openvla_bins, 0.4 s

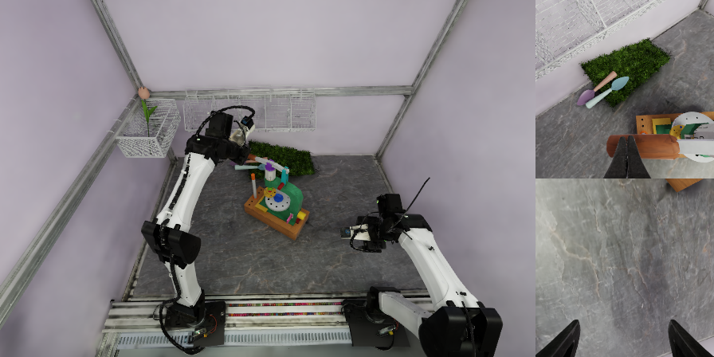R 338 211 801, -18 36 91, 0 -93 37, 76. L -82 -98 792, 36 -6 93, 81 51 -28, 0. Camera 888, 0 -63 -78

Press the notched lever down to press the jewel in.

128 128 128 128 128 128 211 126 133 135 126 127 127 0
